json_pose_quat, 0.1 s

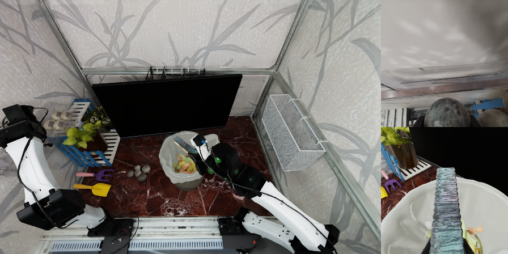R 211 -78 337, 63 67 -40, 73 -69 0, 23. L 211 581 370, 7 76 -65, 99 -11 -2, 38. Camera -122 -65 894, 65 -1 -76, -1 -100 0
{"right": {"position": [0.211, -0.078, 0.337], "rotation": [0.219, -0.767, -0.330, -0.504], "gripper": 0.023}, "left": {"position": [0.211, 0.581, 0.370], "rotation": [0.288, -0.677, -0.604, -0.308], "gripper": 0.038}}

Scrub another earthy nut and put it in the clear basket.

{"right": {"gripper": 0.000}, "left": {"position": [0.212, 0.585, 0.357], "rotation": [0.287, -0.672, -0.612, -0.303], "gripper": 0.000}}
